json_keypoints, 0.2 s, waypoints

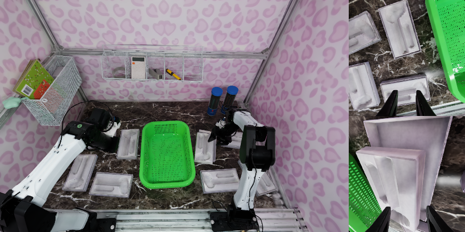R 369 -279 69, -1 43 -90, -25 -88 -41, 48. L 284 214 206, 31 -10 -95, -30 -95 0, 26. Camera -109 -32 876, 64 -4 -77, -5 -100 1
{"right": {"points": [370.5, -331.0, 177.5, 377.4, -249.8, 83.1, 360.8, -309.1, 55.1]}, "left": {"points": [246.4, 225.6, 319.9, 276.9, 192.2, 206.4, 290.7, 235.9, 206.5]}}

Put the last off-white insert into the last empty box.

{"right": {"points": [368.1, -333.0, 186.4, 381.8, -248.2, 95.8, 369.0, -308.1, 64.1]}, "left": {"points": [246.5, 225.6, 320.0, 276.7, 191.9, 206.5, 290.8, 236.4, 206.6]}}
